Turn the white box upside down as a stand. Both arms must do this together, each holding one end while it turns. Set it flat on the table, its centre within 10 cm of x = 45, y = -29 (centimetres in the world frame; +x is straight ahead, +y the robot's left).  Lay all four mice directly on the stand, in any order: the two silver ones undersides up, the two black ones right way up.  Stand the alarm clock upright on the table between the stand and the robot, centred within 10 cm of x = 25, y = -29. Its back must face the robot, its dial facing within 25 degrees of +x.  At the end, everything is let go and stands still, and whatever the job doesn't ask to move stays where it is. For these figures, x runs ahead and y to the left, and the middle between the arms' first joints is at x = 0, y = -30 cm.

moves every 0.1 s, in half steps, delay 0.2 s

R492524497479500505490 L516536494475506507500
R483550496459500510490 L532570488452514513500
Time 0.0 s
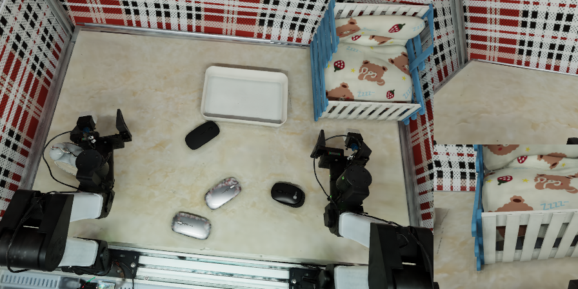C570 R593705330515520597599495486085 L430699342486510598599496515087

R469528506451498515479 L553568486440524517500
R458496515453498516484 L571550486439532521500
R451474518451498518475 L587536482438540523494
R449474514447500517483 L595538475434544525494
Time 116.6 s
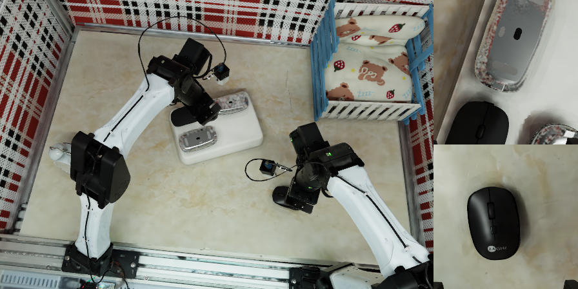C570 R563706291500600500535500594081 L494703348529595514570489429086

L339464430474380506500
L337464427474378509500
L338464422474378509500
L340466419474380509500
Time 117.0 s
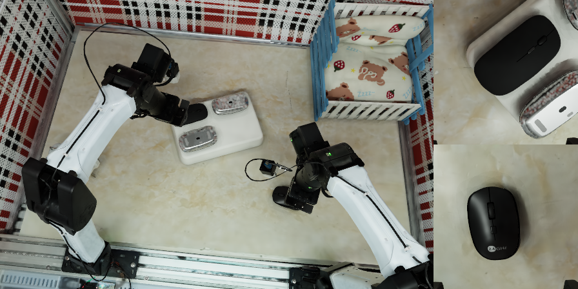C570 R563706291500600500535500594081 L470695337519597516597485479086

L339466416476382510500
L339468413476382510500
L341468410478384511500
L342468408478384511500
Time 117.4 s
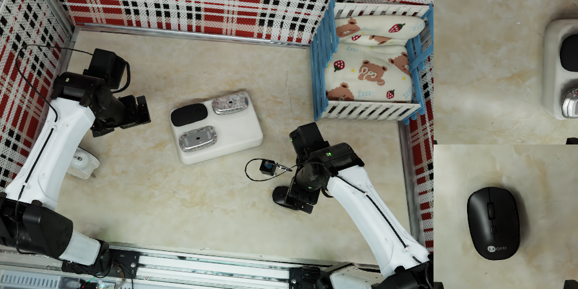C570 R563706291500600500535500594081 L446688327508598515592486537086

L350468414480390511500
L357468419482398509500
L388470440489420509500
L416470457494442508500
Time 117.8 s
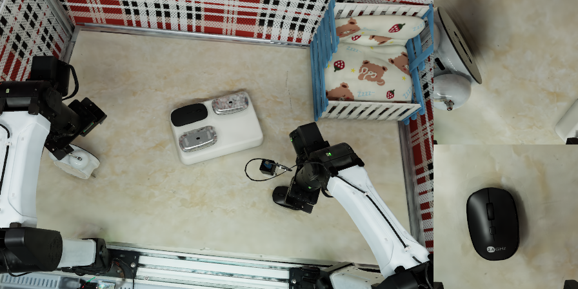C570 R563706291500600500535500594081 L423683316499600509558493581086

L453480470494466508500
L476486481495482507500
L486490485495488507500
L489492488495492507500
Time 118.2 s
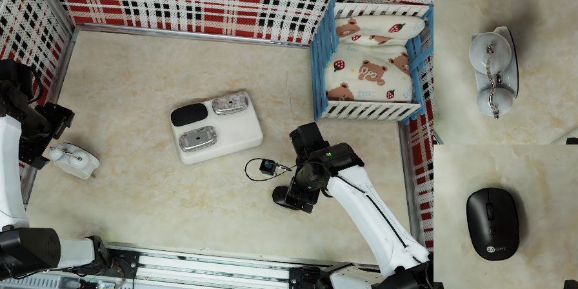C570 R563706291500600500535500594081 L414680312496600508539494592086

L488492489497492505500
L488492489497492505500
L490494490497494505500
L493496493498496503500
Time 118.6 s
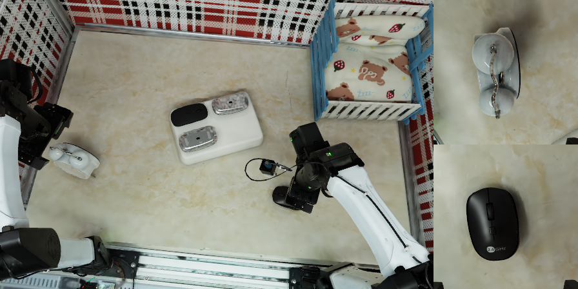C570 R563706291500600500535500594081 L413679312495600507537495593086

L496500495
hold
hold
hold
